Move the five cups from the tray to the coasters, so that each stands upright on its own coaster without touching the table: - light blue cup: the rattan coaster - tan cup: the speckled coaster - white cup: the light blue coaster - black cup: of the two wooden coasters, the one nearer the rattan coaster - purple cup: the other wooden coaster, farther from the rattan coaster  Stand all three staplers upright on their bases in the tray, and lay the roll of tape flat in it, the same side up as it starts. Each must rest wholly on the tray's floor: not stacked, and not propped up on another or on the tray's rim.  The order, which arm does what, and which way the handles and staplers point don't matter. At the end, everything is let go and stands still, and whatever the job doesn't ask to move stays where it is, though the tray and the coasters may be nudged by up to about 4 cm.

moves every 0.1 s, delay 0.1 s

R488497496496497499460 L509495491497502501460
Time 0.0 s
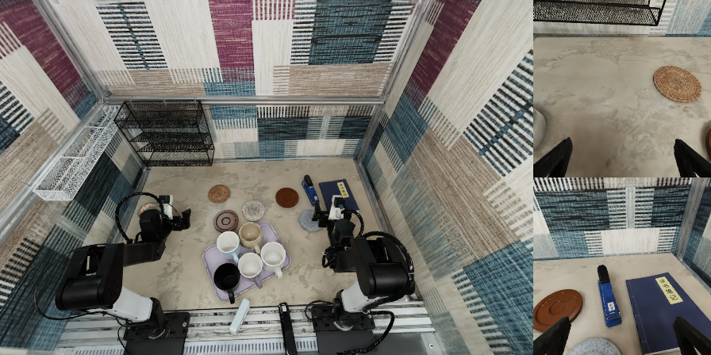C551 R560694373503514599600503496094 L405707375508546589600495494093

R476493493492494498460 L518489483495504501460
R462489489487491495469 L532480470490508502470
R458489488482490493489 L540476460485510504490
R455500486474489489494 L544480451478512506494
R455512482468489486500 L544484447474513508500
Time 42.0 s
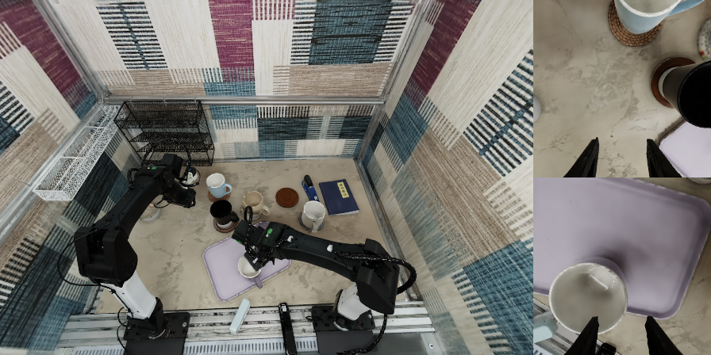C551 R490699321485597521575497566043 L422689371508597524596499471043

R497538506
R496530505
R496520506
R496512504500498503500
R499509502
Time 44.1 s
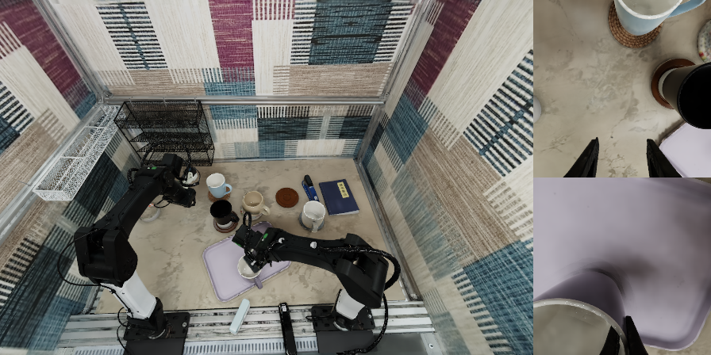C551 R488711323485597520574498567006 L422688372508596525596499471043

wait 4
R496486502501501502494
R492472505502501505494
R501463517502502505494
R509456531503503507494
R525454550504506507494
R538454562505508506494
R544457567505509505494
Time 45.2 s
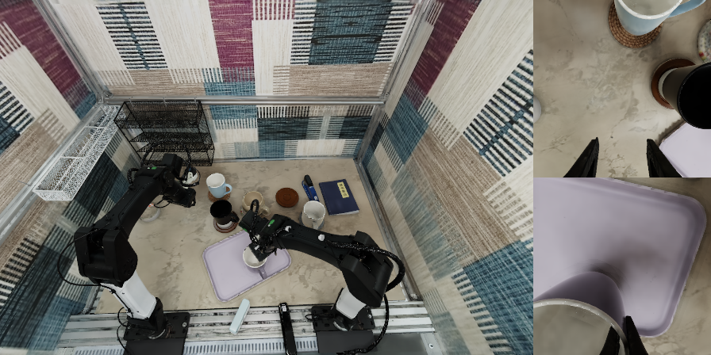C551 R496704332487597519580498561006 L422688372508596525596499471043

R545461568505508504494
R543465567505507504494
R541470567503507503494
R538476568501508502494
R536477568500509502494
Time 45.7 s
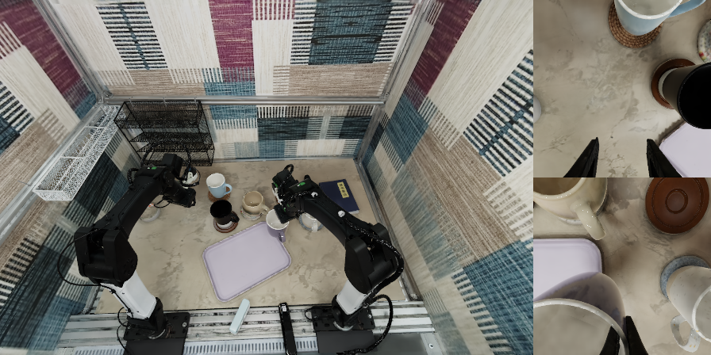C551 R518694361491597524591498542006 L422688372508596525596499471043

R530476568500510502494
R525475567500512501494
R513479568503511502494
R505484567506510502494
R499500561509508503494
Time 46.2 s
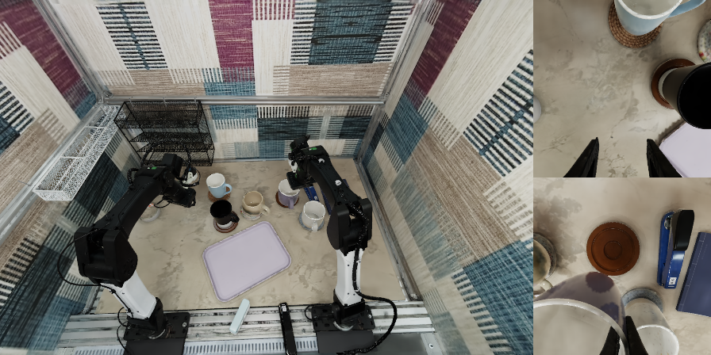C551 R529689389495597525596498527006 L422688372508596525596499471043

R497513559511507504494
R497527538508504503494
R498533526506502502494
R500525515505501502494
R499518510505500502494
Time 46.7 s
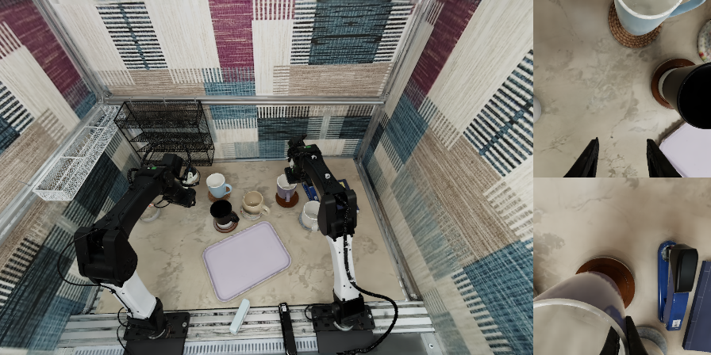C551 R529702404496597526598498521006 L422688372508596525596499471043

R500512507503500501494
R502510503500500499494
R502501505
R501499506
R501496506503500500494
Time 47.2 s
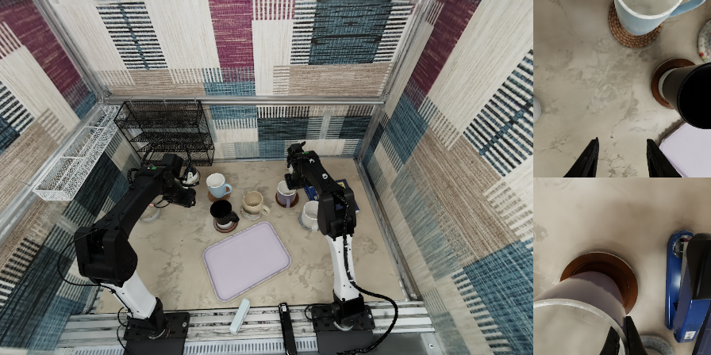C551 R530709402497598522598498521006 L422688372508596525596499471043

R500496506503500501494
R500496506503500501494
R500496506503500500494
R501496506503500500494
R501496506503500500494
R500496505
R500496504
R499497503
R499497502
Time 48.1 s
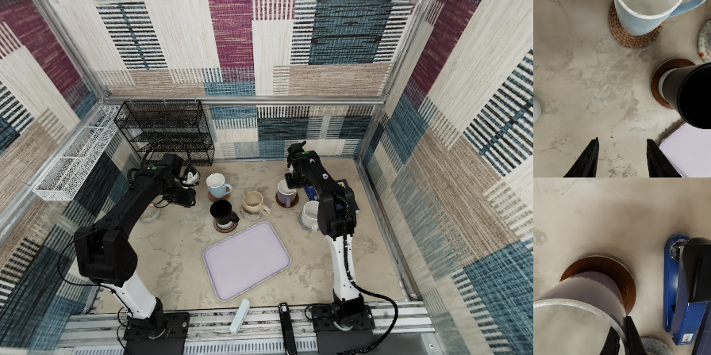C551 R530709404498597524598498520006 L422688372508596525596499471043

R499497501
R499497501
R499497501
R499497501
R499497501
R499497501
R500498501
R500498500
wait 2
R500500500500500500538 L486506502
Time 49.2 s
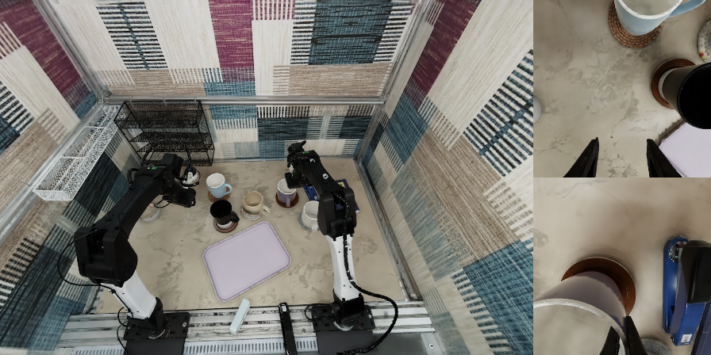C551 R530709404497597524598497521006 L422688372508596525596499471043

R500502500500500500538 L471513504
R500502499500500500527 L449525507500501500500
R500503497 L432532511500503501500
R501493493 L425537514501506501500
R502482489 L425543517501508500500
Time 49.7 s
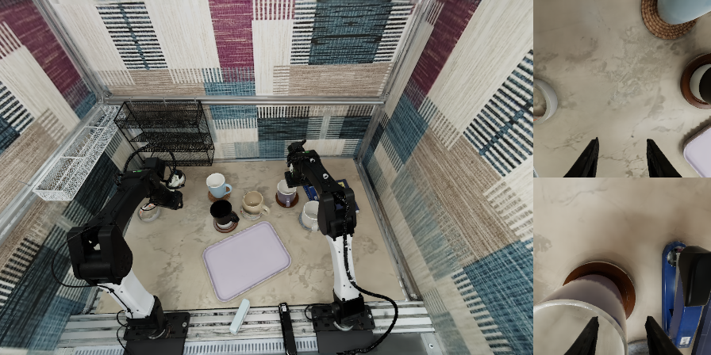C551 R530708405497596526598498520043 L404694373507597524597499476043

R505470487 L431545515500509500500
R508462485 L435542515501510499500
R521457491503499502500 L450531515502510500500
R535456498507498503500 L460520517504509500500
R543465503509498504500 L480508514504508500500
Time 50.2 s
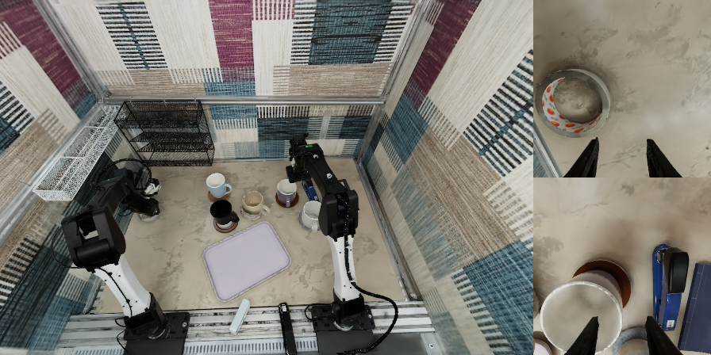C551 R532696406496595530598498521043 L375711375508597521597497475043

R541476507510498504500 L493503511503507500500
R522493503505497503500 L501502508502506499500
R505502499502496502500 L501503507501504499500
R494504497500496502500 L501503506501503499500
R492505494499496502500 L501503506501503499500
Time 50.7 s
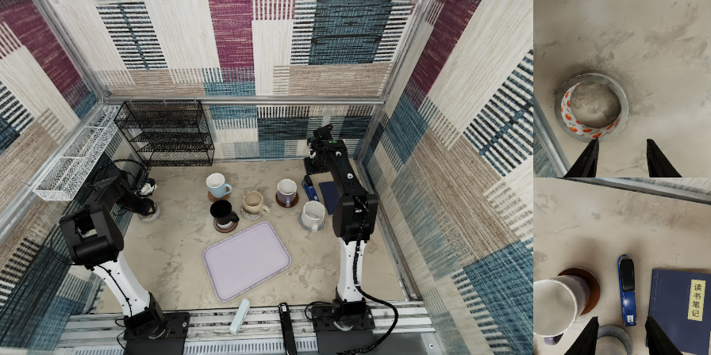C551 R547687409494591541598498519043 L371711377509597524596499471043

R493503494499497501500 L501504504
R494503493498498501500 L501503502
R495501494 L501502501
R496499496
R498499496
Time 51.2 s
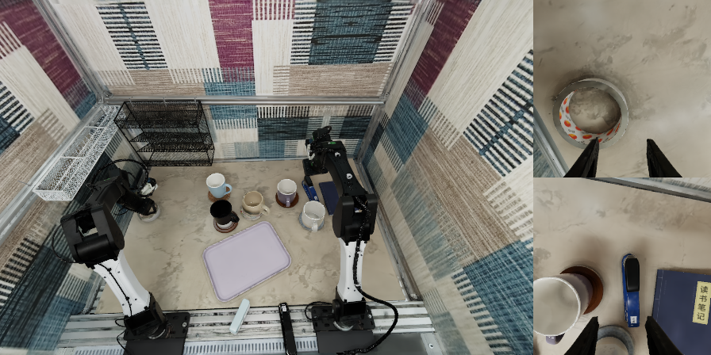C551 R545688408491591540598500521043 L372712378510597524595498468043

R500500497
R501502498
R501502498
R501502498
R501502499
hold
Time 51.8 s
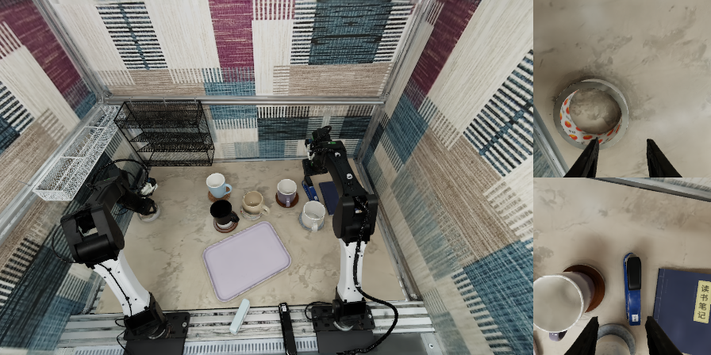C551 R545688408491591540598500522043 L372712378510597524595498468043

hold
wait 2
L501512503
L503524506
L504534507
L506540506
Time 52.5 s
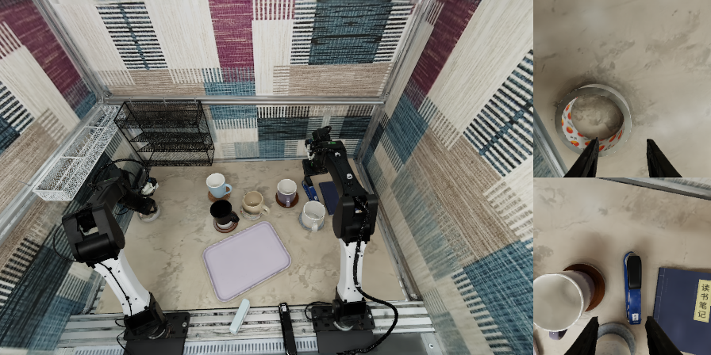C551 R545688407491592539598500522043 L372713380510596525595499468043

L504532503
L501522503
L500512501
L500509500
L501508497
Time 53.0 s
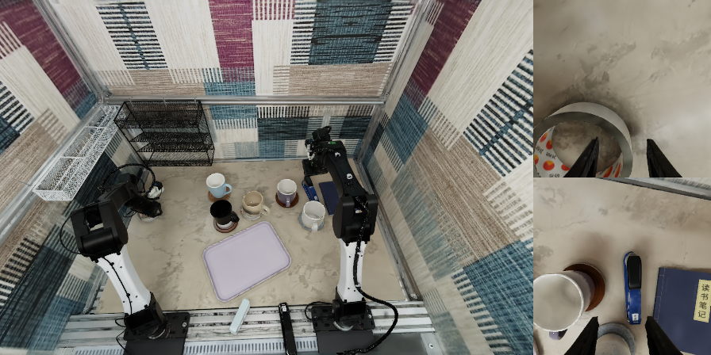C551 R545688407491592539598500522043 L373723383510596525594499467043

L501509495497498499500
L502509494496498499500
L502508494496498499500
L501506494497499500500
L501503495
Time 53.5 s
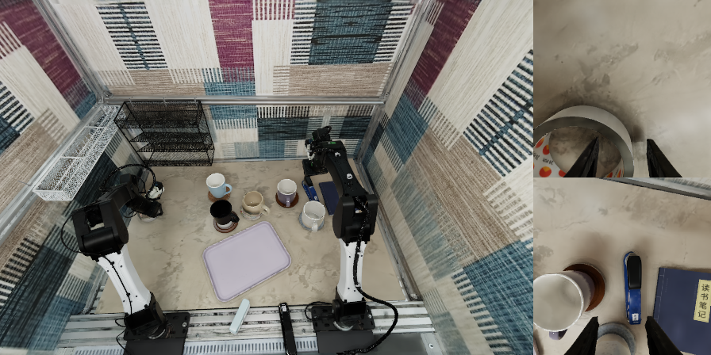C551 R545688407491592539598500522043 L373725383510596525595498467043

L500502495
L499500497
L499500498
hold
hold
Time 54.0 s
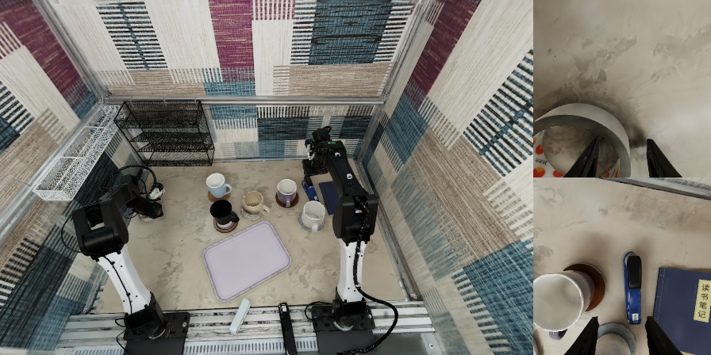C551 R545688407491592539598500522043 L373726382510597523595498468043

hold
hold
hold
hold
L500499500500500500460
L500499500500500500460
